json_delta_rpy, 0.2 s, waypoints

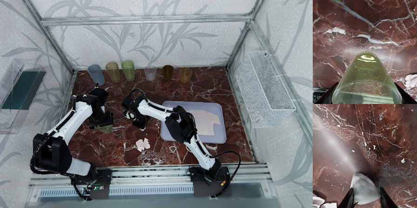R 281 45 25, -1 -2 -100, 87 -49 0, 36. L 241 241 122, -1 0 -100, 21 -98 0, 72. Camera -132 -36 963, 51 0 -86, -2 -100 -1

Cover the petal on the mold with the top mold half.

{"right": {"position": {"x": -0.1, "y": -0.1, "z": -3.5}, "rotation": {"roll": 0.3, "pitch": 0.3, "yaw": 0.1}, "grip": 0.62}, "left": {"position": {"x": -0.6, "y": -0.6, "z": -0.1}, "rotation": {"roll": 0.0, "pitch": 0.1, "yaw": 0.5}, "grip": 0.55}}
